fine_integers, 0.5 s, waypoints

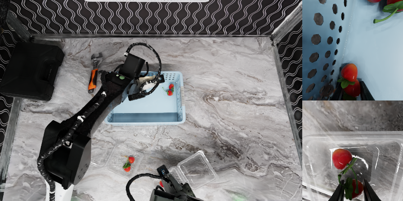R 86 -64 18, 12 7 -99, 49 -87 0, 30. L 492 56 23, 33 -25 -91, -93 -23 -27, 24. Camera 179 29 772, 32 -2 -95, -1 -100 2
8566,-6360,1828,-29933,-7864,-2130,3030,49190,5646,2254,-23658,19362,-6527,2403

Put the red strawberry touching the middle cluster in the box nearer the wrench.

8609,-6404,2898,-29951,-7870,-2210,2908,48925,5813,3265,-23725,19393,-6444,1892
